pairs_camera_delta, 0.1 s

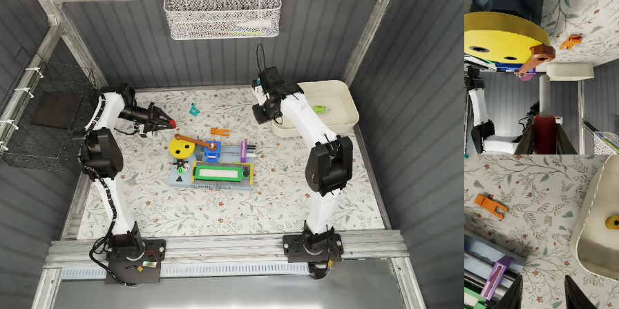R 114 -143 979, -14 11 98, 92 -37 17, 43. L -230 -114 987, 87 23 43, -2 -86 51, 19. Camera 959, -3 -50 -86

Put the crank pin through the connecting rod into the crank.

R: position x=+0 y=+0 z=+0 rotation rx=-0.1 ry=+0.0 rz=+0.0 grip=+1 | L: position x=-1 y=+7 z=+11 rotation rx=+0.2 ry=-1.4 rz=+0.9 grip=-19
